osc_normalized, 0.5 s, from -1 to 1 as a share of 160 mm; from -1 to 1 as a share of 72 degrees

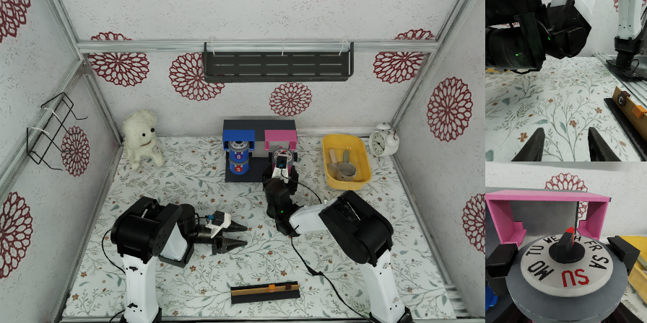R 487 -80 128, 97 -20 -10, -20 -98 3, 68. L 259 56 87, -3 -100 -7, -100 3 2, 41. Camera -124 62 897, 64 -1 -77, -2 -100 0

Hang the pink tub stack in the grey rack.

[0.013, 0.002, 0.001, 0.000, 0.000, 0.000, 0.43, 0.000, 0.000, 0.000, 0.000, 0.000, 0.000, 0.11]
